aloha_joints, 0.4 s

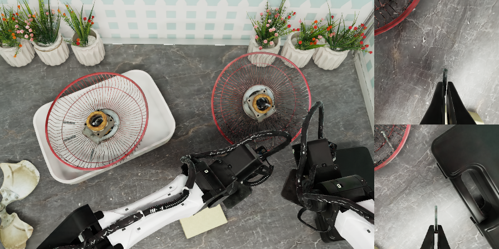R joints 11 77 50 -47 11 36, 269 -283 96, 30 -14 -95, -45 -89 -1, 5. L joints -57 127 97 -32 0 4, 303 -139 56, 27 -38 -89, -85 -53 -4, 3. Camera 72 1 867, 43 -3 -90, -2 -100 2
[-0.992, 2.211, 1.701, -0.558, 0.000, 0.065, 0.04, 0.195, 1.337, 0.875, -0.827, 0.190, 0.631, 0.05]

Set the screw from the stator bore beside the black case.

[-0.982, 2.270, 1.685, -0.501, 0.024, 0.072, 0.00, 0.209, 1.415, 0.726, -0.634, 0.221, 0.705, 0.00]
